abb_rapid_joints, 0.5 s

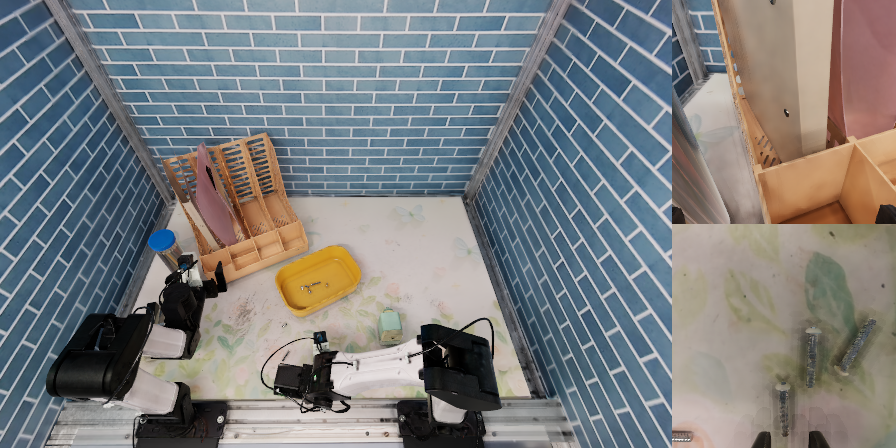R joints 84 95 54 -45 15 74, 76 -32 32, 26 2 -97, 15 -99 2, 21. L joints -1 88 11 64 -8 0, 361 323 118, 97 12 -20, 12 -99 -3, 93. Camera -122 -51 901, 63 -1 -77, -1 -100 1
T_ROB_R: MoveAbsJ [83.9,95.2,53.7,-45.0,14.8,73.7], vmax, fine, tool0;
T_ROB_R: g_MoveTo 21.2;
T_ROB_L: MoveAbsJ [-0.6,87.7,11.4,64.5,-8.4,-0.2], vmax, fine, tool0;
T_ROB_L: g_MoveTo 93.2;

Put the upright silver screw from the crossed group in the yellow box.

T_ROB_R: MoveAbsJ [83.2,97.7,51.5,-39.6,14.5,73.1], vmax, fine, tool0;
T_ROB_R: g_MoveTo 21.7;
